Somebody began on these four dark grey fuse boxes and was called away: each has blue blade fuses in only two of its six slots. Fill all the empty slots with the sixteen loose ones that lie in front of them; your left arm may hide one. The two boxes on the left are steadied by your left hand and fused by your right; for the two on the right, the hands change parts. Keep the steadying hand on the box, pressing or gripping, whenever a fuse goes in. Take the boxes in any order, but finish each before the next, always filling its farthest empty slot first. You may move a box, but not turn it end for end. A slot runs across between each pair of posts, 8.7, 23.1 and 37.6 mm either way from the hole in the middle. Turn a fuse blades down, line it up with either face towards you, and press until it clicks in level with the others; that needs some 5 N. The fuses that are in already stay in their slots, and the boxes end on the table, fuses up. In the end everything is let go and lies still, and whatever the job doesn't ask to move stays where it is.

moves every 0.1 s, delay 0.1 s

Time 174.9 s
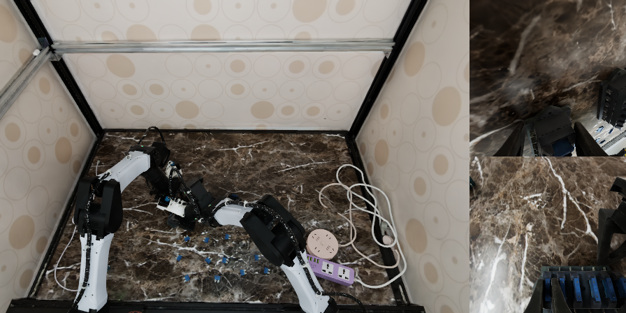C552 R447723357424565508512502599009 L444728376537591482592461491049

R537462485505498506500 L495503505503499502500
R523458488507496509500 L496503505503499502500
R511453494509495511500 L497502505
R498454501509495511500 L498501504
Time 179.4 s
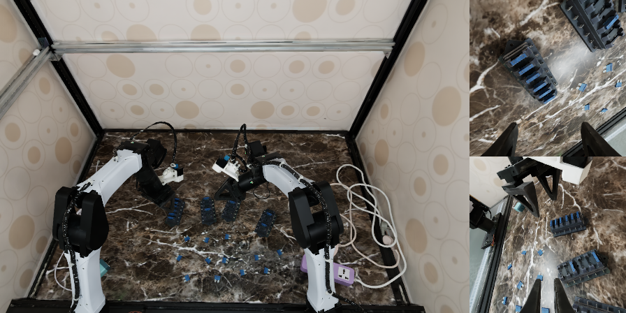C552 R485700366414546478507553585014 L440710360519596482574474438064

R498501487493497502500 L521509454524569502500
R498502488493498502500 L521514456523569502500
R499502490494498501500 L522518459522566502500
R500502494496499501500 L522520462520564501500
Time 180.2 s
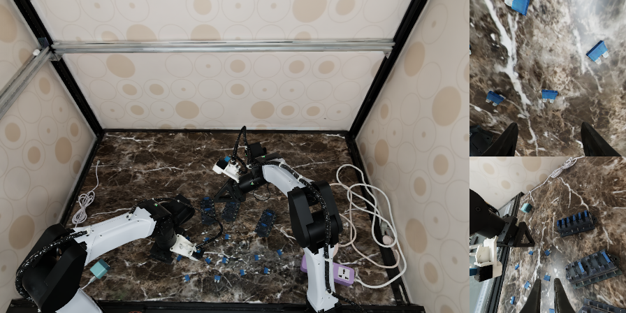C552 R485699364413543474504557582014 L448724328499600500469500405064

R500502499 L511505506506508496500
R500502499 L510506504504505496500
R500502499 L509506501502504497500
L508505499501504498500
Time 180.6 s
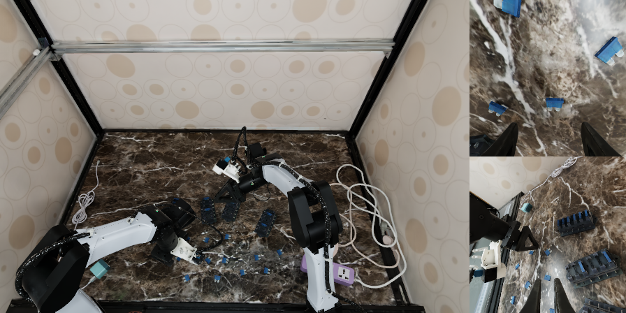C552 R485700364413543474504558581014 L449727330501600505462505408064

L507503498500503498500
L506502497499503499500
L506502496499503499500
L506502496499503499500
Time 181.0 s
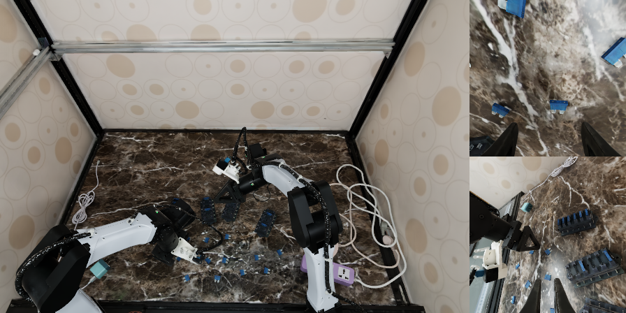C552 R485700364413543474504558581014 L449727330502600507462507408064

L506502496499503499500
L504502496499503499500
L503501496
L502500497
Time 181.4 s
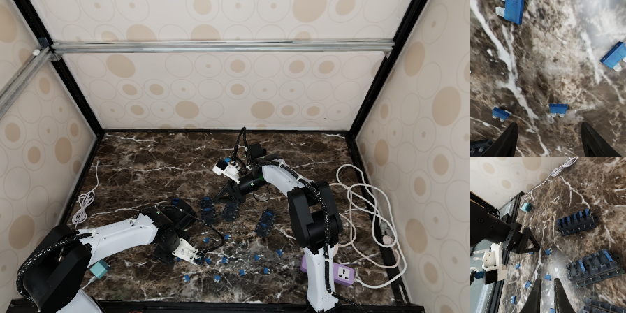C552 R485700364414543473504558581014 L450728330502600507460507409064

L502500498
L502499499
hold
hold
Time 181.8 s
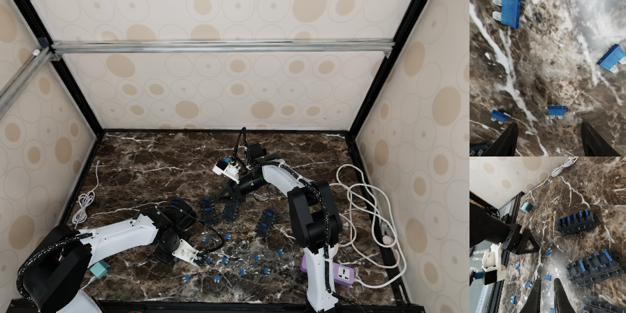C552 R485700364414543473504558581014 L451728329503600506459507409064

hold
hold
L500501499499498501494
L499503497498497501494
L498506496497497502489
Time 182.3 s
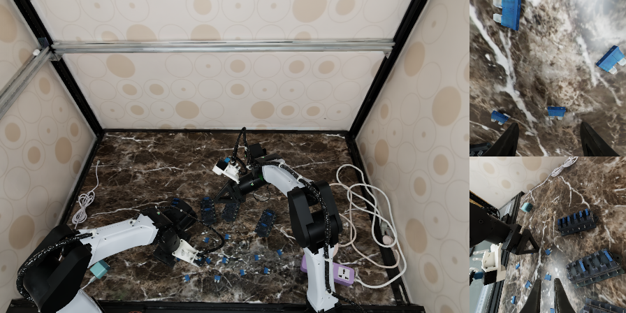C552 R485700364414543473504558581014 L451728329503600506459507409061

L497509495496498503489
L495510495496498504489
L495510495496498504489
L495508496497498503489
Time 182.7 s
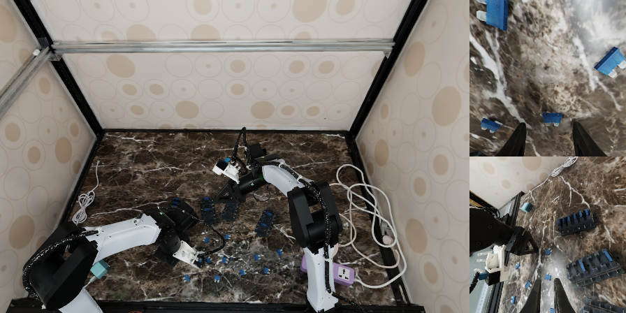C552 R485700364414543473504558581014 L450730328501600503459503409045

L496507496497498503491
L496504497498498502495
L497503497498498502500
L496503497498498502500
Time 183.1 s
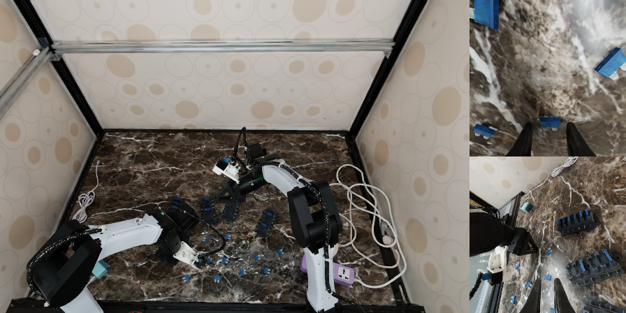C552 R485700364414543473504558581014 L450732328500600502459502409034

L496503497498498502500
L496503497498498502500
L496503497498498502500
L496503497498498502500
L496503497
L496503497
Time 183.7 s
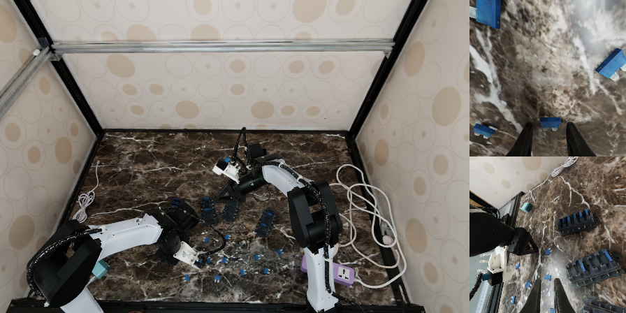C552 R485700364414543473504558581014 L450732328500600502460501408034

L496503497
L496503497
L496503497
L496503497
L496503497499500502494
L496503497499500502494
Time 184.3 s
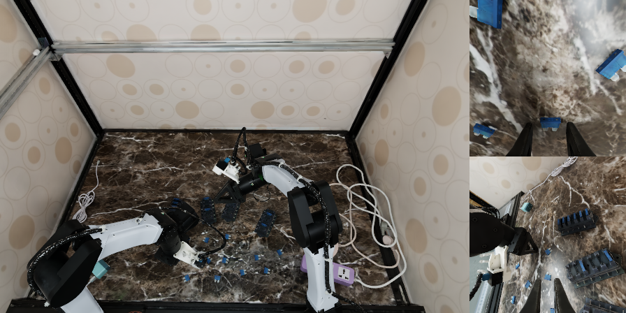C552 R485700364414543474504558581014 L450732328500600502461501408033

L496503496499500502489
L496503496498500502489
L496503496498500502489
L495503496498501502489
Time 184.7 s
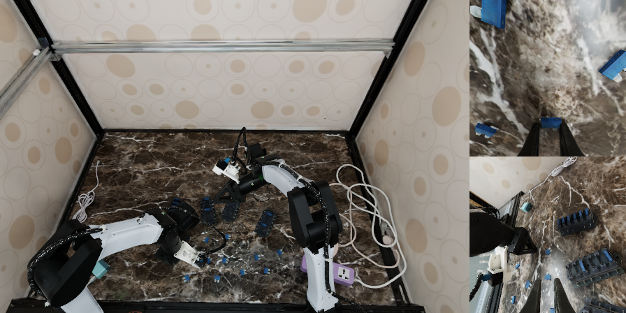C552 R485700364414543474504558581014 L450732328500600502461502408019

L495503495498501502491
L495503495498501502492
L495503495498501502495
L495503495498501502495
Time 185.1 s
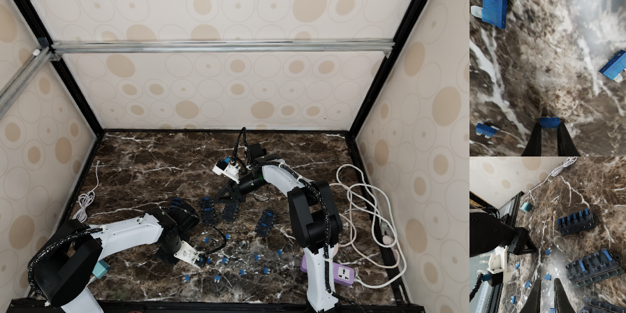C552 R485700364414543474504558581014 L450732328500600502461502408016

L495501495498501502504
L495499495
L495495495
L495491495
L494485496499500502500
L495480499501499501500
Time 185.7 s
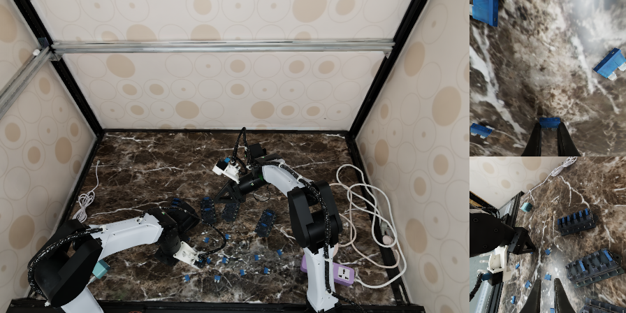C552 R485700364414543474504558581014 L449731327498600500461499408016

L489469508507491499500
L483459518513484498500
L475447528522472495500
L466443534527462495500
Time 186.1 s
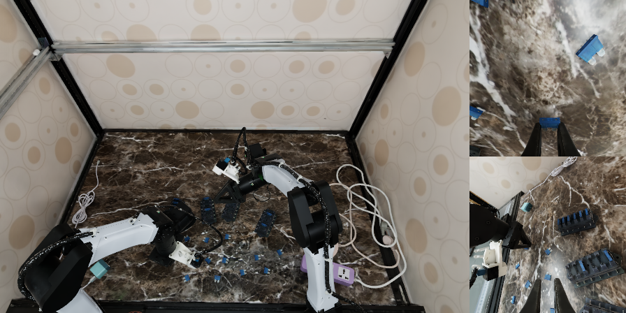C552 R485700364414543474504558581014 L445726327496600501469500405016

L471446535529454492500
L478451536530450489500
L496459538530448484500
L509463542532446479500
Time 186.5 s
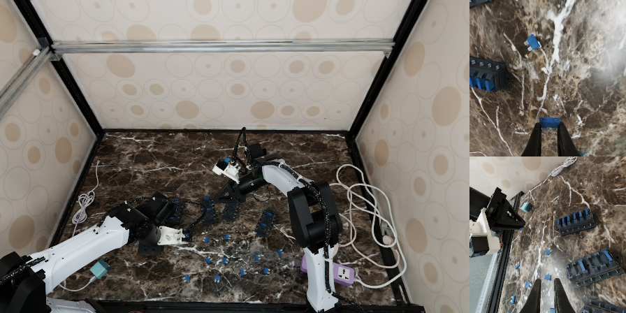C552 R485700364414543474504558581014 L438712334497597524511524403016

L530466547534445473500
L546467549536444468500
L565471552536444462500
L577475555536444457500
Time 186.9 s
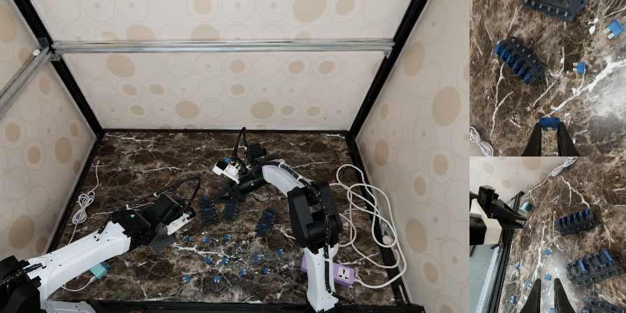C552 R485700364414543474504558581014 L445709341496590544558538428016

L583473556535449455500
L584468555535454454500
L563464546530464462500
L544462537524473470500
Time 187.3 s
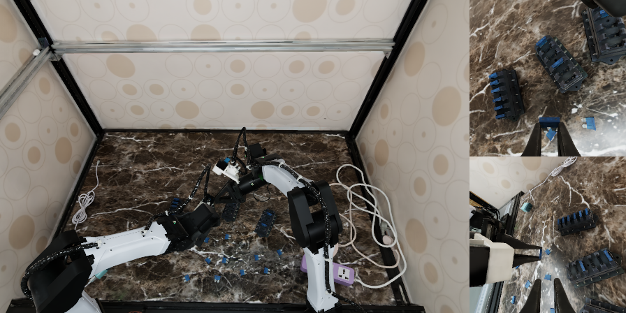C552 R485700364414543474504558581014 L468714350496579561590529468016

L523462527519482478500
L513464522516489484500
L510467518513493489500
L509470515512495491500
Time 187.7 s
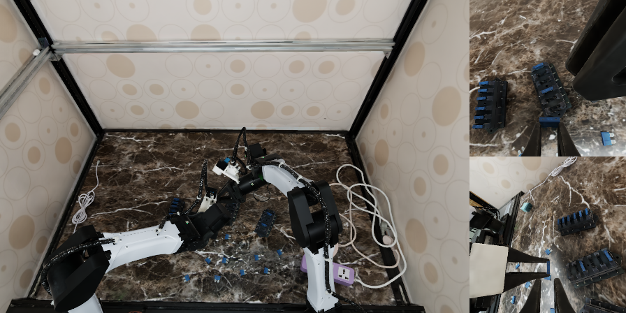C552 R485700364414543474504558581014 L474712355497573568597518485016

L508471514511496492500
L509471514511497493500
L508473513510498494500
L507476510508499494500
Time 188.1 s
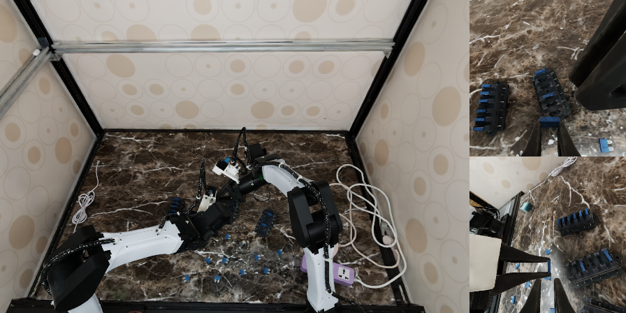C552 R485700364414543474504558581014 L475710357497570571598516489016

L505482505505499496500
L503488502503500498500
L502493500
hold
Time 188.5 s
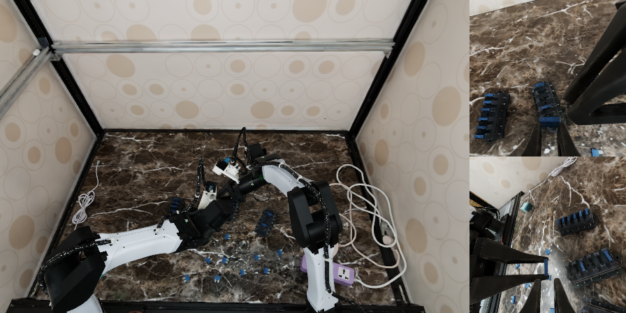C552 R485700364414543474504558581014 L476705359499566575599513491016

L499501499
L499502499
L499502499
L499502499
L499502499
L499502499
L499502499
L499502499
L499502499
R496500499 L499502499
R492501499 L499502499
R486502497 L499502499
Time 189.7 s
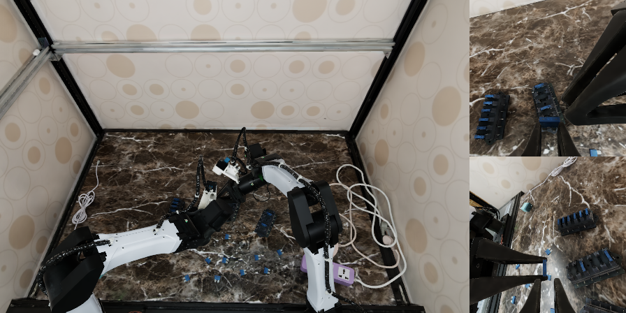C552 R485700363414543473504558581014 L477704359499565576599512491016

R482503496501500500500 L499502499
R485505496 L499502499
R488504497 L499502499
R494504498
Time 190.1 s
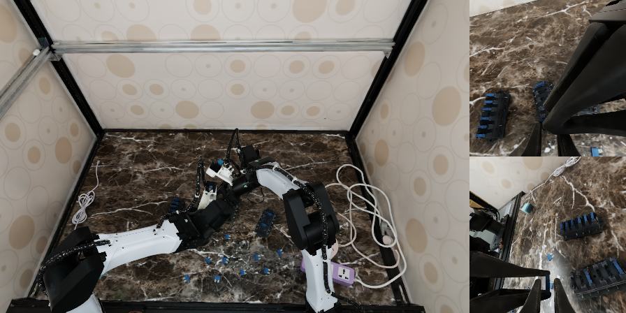C552 R480701362414543473503558581014 L476705358498566575599513491016

R497503497
R498501497
R499500497 L501499501
R499499497 L501498502
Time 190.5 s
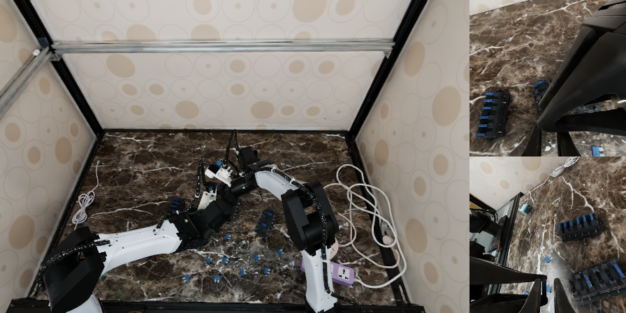C552 R479702362413543474504558581014 L476705358498567574599513490016

R500499497 L501498502
R500499497 L501498502
R500498496 L501498501
R500498497 L501498501
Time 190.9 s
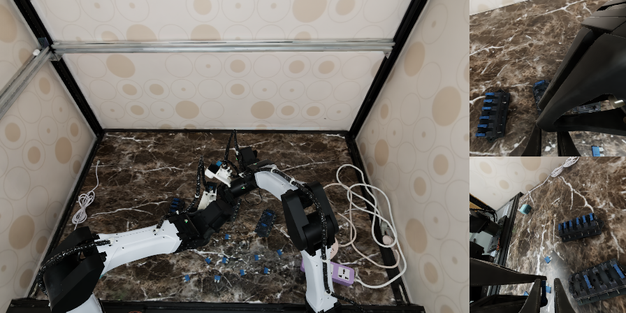C552 R478703362413543474504558582014 L476706358498567574599513490016

R500498497 L501498502
R500498497 L501498502
R500499497 L501498501
R500499497
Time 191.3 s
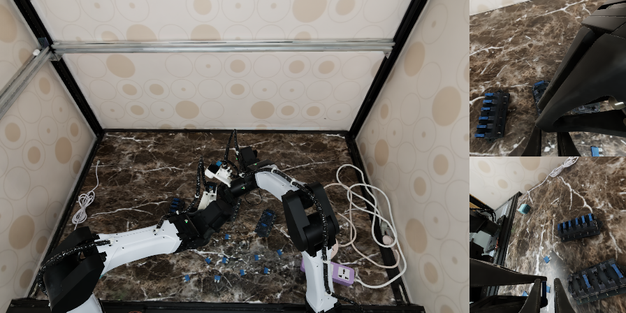C552 R479702362414544475504556582014 L476705358499567575599513490016

R500499498
R499499498
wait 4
R500500499499499500495
R500500499499499500495
R500500499500499500493
